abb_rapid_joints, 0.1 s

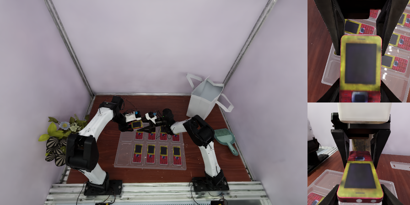R joints 35 127 67 61 -66 1, 320 102 149, -19 98 -1, 98 19 -2, 57. L joints -11 94 78 -63 27 65, 310 162 157, 7 -48 -88, -98 -18 3, 52. Camera -127 56 903, 65 -5 -76, -4 -100 3
T_ROB_R: MoveAbsJ [35.0,127.0,66.5,60.8,-66.4,1.0], vmax, fine, tool0;
T_ROB_R: g_MoveTo 56.8;
T_ROB_L: MoveAbsJ [-10.9,94.2,77.9,-63.0,27.3,65.0], vmax, fine, tool0;
T_ROB_L: g_MoveTo 51.9;

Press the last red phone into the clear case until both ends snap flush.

T_ROB_R: MoveAbsJ [35.0,127.0,66.5,61.0,-66.4,1.1], vmax, fine, tool0;
T_ROB_R: g_MoveTo 80.1;
T_ROB_L: MoveAbsJ [-10.8,94.3,77.5,-62.4,27.3,65.6], vmax, fine, tool0;
T_ROB_L: g_MoveTo 11.2;
